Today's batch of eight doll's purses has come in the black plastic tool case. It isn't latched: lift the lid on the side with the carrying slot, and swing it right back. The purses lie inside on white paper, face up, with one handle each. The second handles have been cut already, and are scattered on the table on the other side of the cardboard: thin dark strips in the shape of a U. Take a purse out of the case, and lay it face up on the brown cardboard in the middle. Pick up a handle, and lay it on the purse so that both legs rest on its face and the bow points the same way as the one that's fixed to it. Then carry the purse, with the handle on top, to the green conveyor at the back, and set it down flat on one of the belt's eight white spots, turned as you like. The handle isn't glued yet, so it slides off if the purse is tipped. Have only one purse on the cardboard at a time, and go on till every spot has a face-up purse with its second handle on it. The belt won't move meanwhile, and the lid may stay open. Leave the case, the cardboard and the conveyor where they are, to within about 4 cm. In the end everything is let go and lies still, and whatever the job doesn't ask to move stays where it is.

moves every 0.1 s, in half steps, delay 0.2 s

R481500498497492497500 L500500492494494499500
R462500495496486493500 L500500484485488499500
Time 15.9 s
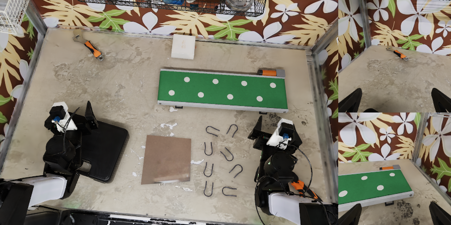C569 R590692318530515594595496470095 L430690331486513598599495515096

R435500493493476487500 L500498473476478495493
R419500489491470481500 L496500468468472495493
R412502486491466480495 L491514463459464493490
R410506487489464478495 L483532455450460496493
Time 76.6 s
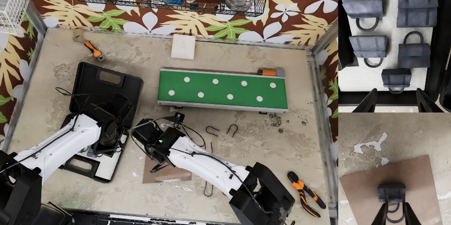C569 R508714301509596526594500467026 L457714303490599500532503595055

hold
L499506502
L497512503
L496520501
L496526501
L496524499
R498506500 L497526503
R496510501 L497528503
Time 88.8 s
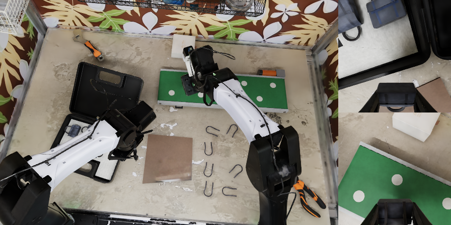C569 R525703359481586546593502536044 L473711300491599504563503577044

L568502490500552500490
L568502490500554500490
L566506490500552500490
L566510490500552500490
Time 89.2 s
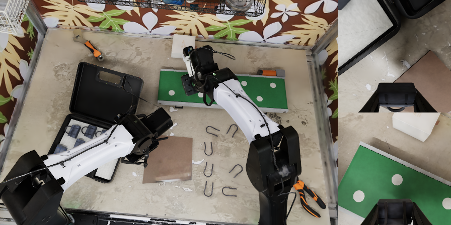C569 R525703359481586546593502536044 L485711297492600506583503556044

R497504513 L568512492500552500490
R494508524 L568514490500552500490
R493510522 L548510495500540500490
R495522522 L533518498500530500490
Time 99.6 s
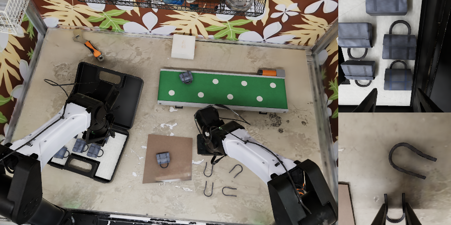C569 R541723304499599512600501499026 L449714312490599500528503596054

R456438498508496500493
R434452489508492500490
R426470483508492500490
R425484481508494498490 L500506500500502500500
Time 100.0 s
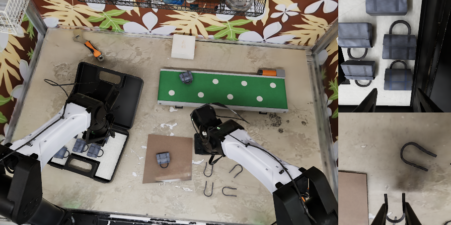C569 R536716303498599515600501503026 L449714312490599500528503596054

R424486483510496498490 L502512500500504500500
R421488488512498499490 L504518499
R422494492510498498490 L502522501
R451504500507502496490 L502518501
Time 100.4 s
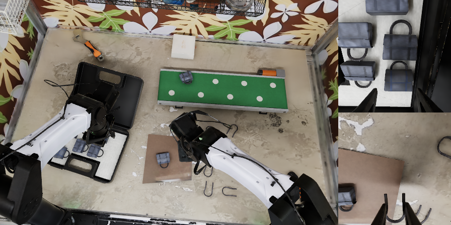C569 R523712298496598519599502511026 L449715311490599500528503596054

R457508500505502497490 L500520502
R461510501505502497490 L500522502
R453510501507500496490 L500524502
R460510504505500497490 L500522502
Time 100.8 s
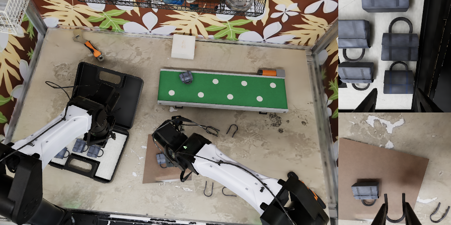C569 R513711295495597522599502514026 L450716311490600501529501596054

R468512506505502497490 L498522500
R475512508506502499490 L498522499497504503500
R475514508 L498522499495504503500
R475514508 L498520499494504501500
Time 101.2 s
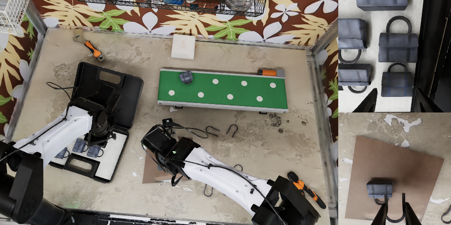C569 R507711293494597524599502517026 L450718312491600502529501596054

R474514510506502499490 L500520498494504501500
R474514510 L500518498
R474514510506500499490 L500520498
R476512512 L499520496
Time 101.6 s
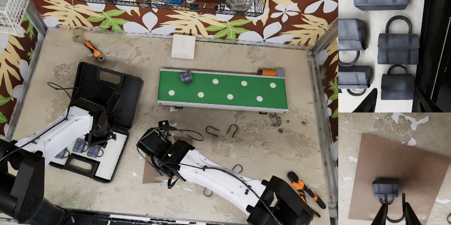C569 R505712292495597524598501518026 L450719312490600502529501596054

R482510512 L499518496
R489510513 L497516497
R491510514 L497516497
R491510514 L497516497
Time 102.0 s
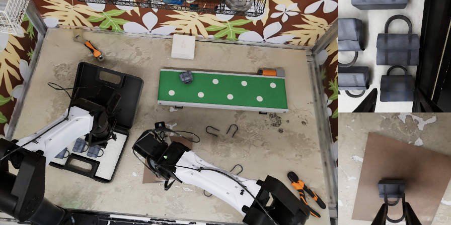C569 R503712292494597525598501519026 L450719312490600502530501596054

R491510514 L497512497
R493508512 L500506498
R496504507
R497500505
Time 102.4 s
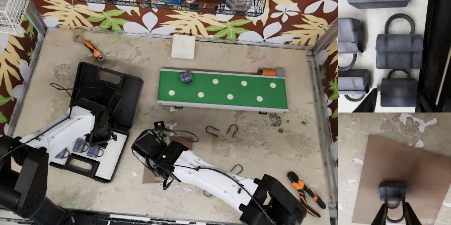C569 R502713293495597526598500518026 L450721312490599500531503595054

hold
hold
hold
hold
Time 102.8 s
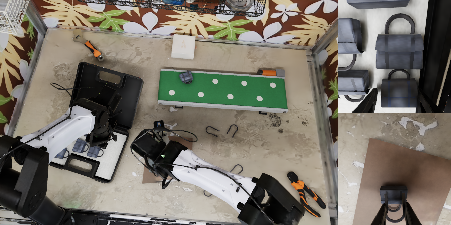C569 R501714294495596527598500517026 L450721312490599500531503595054

hold
L500500500500498500493
L500500500500498500493
L500498500500498500486
L500498500500498500487
L502498500502500500491
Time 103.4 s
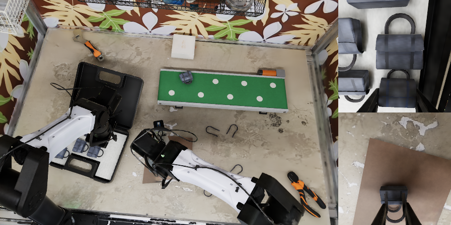C569 R501714294495596527598500517026 L450721312490599500531503595046

L502498500502500500493
R501506496 L500482500500500500493
R501512496 L500470500
R501512494 L500468500
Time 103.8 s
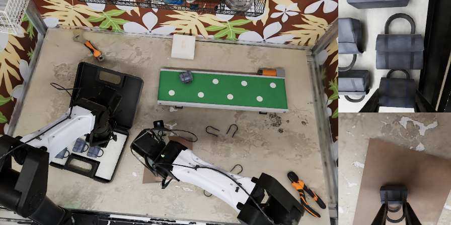C569 R501714294495596527598500517026 L450721311490599500531503595045

R501514494 L501460504
R504516493 L500458502
R506516492 L501456504
R506518492 L501458504
